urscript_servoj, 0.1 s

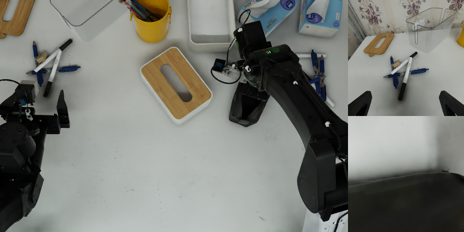R joints 15 127 97 -54 19 -56, 445 -239 37, 20 -29 -94, 91 -30 29, 29. L joints -2 85 22 42 -5 6, 383 304 107, 93 5 -37, 0 -99 -13, 89. Camera 153 6 868, 23 -2 -97, 0 -100 2
servoj([0.2626, 2.2152, 1.6902, -0.9349, 0.3354, -0.9769]) # right
rq_move(172) # right
servoj([-0.0329, 1.4846, 0.3766, 0.7312, -0.0826, 0.1029]) # left
rq_move(0) # left

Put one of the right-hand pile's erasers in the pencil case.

servoj([0.2770, 2.1808, 1.8125, -1.0944, 0.3294, -0.9452]) # right
rq_move(173) # right
